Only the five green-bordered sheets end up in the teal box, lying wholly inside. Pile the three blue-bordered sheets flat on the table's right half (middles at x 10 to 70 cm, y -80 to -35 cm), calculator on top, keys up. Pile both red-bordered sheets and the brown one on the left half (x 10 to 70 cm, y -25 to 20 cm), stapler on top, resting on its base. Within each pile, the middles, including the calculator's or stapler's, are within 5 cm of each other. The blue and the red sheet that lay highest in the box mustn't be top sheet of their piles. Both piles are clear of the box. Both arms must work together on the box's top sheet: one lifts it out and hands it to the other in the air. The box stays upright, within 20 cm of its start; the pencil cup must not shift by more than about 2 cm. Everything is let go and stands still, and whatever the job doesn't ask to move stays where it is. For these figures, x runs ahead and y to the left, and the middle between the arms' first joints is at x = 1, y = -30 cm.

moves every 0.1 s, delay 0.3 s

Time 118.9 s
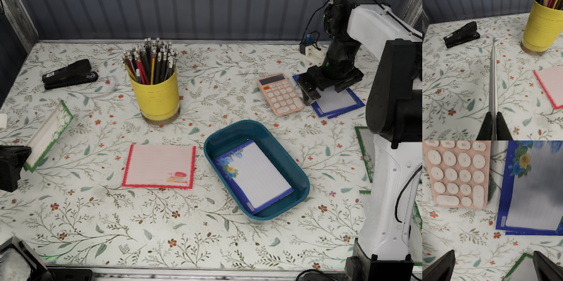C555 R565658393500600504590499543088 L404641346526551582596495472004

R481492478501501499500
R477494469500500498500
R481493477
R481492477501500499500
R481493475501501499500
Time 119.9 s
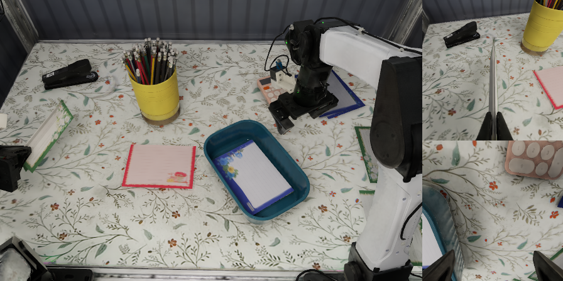C555 R546657372500600500588500548088 L404641346526551582596495472004

R482494474
R483494476500501499500
R483496473
R480497467498501499500
R482496472
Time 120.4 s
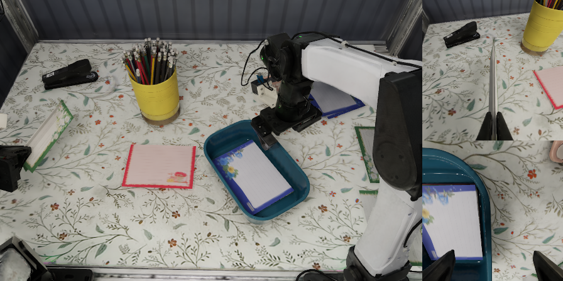C555 R536656362500600498586501551088 L404641346526551582596495472004

R486496478
R490497480499503499500
R490497480
R491496482499501499500
R493496484
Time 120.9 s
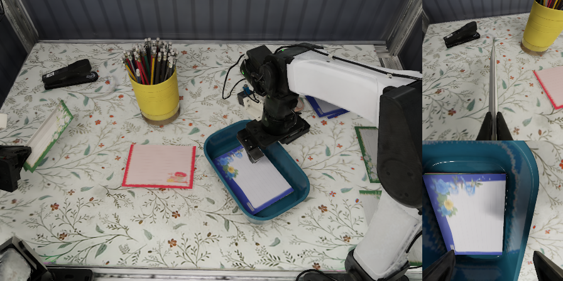C555 R529656353500600497586502552088 L404641346526551582596495472004

R495497486
R496497487
R497497488
R497496488499501499500
R497496488
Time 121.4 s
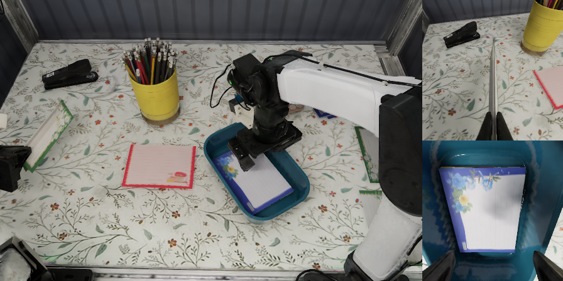C555 R524656348500600496586502552088 L404641346526551582596495472004

R499496490
R501497492
R503497494
R503497494
R503496494
